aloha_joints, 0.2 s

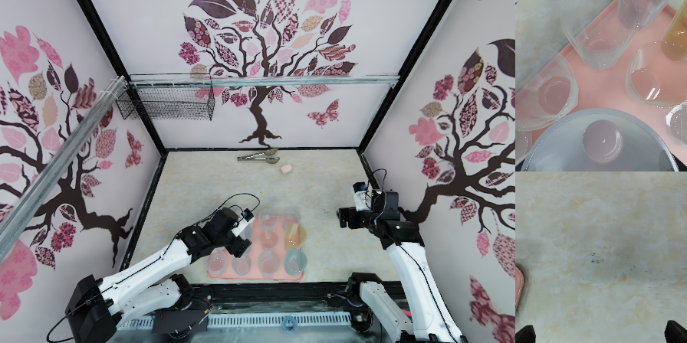R joints -4 48 47 -50 -6 -8, 241 -303 192, 64 7 -77, 11 -99 0, 89. L joints -48 59 39 -33 3 3, 187 98 129, 38 -46 -80, -77 -64 0, 82. Camera -115 40 887, 62 -1 -78, -2 -100 -1
[-0.843, 1.035, 0.676, -0.572, 0.053, 0.052, 0.91, -0.071, 0.832, 0.818, -0.871, -0.108, -0.147, 0.99]

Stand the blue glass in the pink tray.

[-0.847, 1.037, 0.670, -0.549, 0.046, 0.043, 1.00, -0.071, 0.832, 0.818, -0.871, -0.108, -0.147, 1.00]
